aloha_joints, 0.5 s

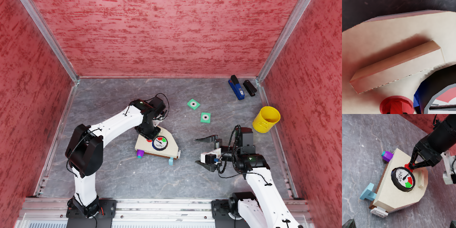R joints 4 52 31 -28 -64 -82, 194 -141 187, 23 91 -35, 83 1 55, 80. L joints -37 115 92 -66 0 -3, 304 71 83, 1 -1 -100, -57 -82 0, 10. Camera -83 -38 924, 52 1 -85, 1 -100 -1
[-0.648, 2.004, 1.603, -1.144, 0.003, -0.053, 0.10, 0.072, 0.914, 0.539, -0.482, -1.113, -1.432, 0.84]

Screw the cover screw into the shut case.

[-0.645, 2.001, 1.608, -1.152, 0.003, -0.043, 0.23, 0.072, 0.914, 0.539, -0.482, -1.113, -1.432, 0.84]
